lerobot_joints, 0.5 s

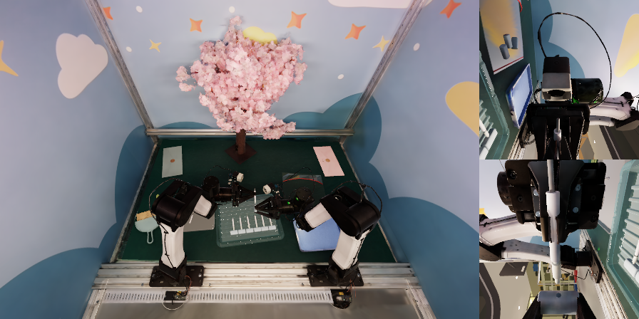R joints 29 106 25 81 -67 91, 219 -11 135, -9 100 -1, -3 -1 -100, 31. L joints -24 113 37 75 65 -91, 288 8 135, 0 -100 -1, 2 -1 100, 4. Camera -128 66 883, 63 0 -77, 0 -100 0
{"right_j1.pos": 28.8, "right_j2.pos": 106.4, "right_j3.pos": 25.5, "right_j4.pos": 80.6, "right_j5.pos": -67.0, "right_j6.pos": 91.1, "right_grip.pos": 32, "left_j1.pos": -24.4, "left_j2.pos": 112.9, "left_j3.pos": 37.1, "left_j4.pos": 75.4, "left_j5.pos": 65.0, "left_j6.pos": -90.6, "left_grip.pos": 4}

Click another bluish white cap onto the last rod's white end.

{"right_j1.pos": 27.9, "right_j2.pos": 106.3, "right_j3.pos": 27.3, "right_j4.pos": 78.6, "right_j5.pos": -67.8, "right_j6.pos": 91.0, "right_grip.pos": 26, "left_j1.pos": -24.4, "left_j2.pos": 112.9, "left_j3.pos": 37.1, "left_j4.pos": 75.4, "left_j5.pos": 65.0, "left_j6.pos": -90.6, "left_grip.pos": 1}
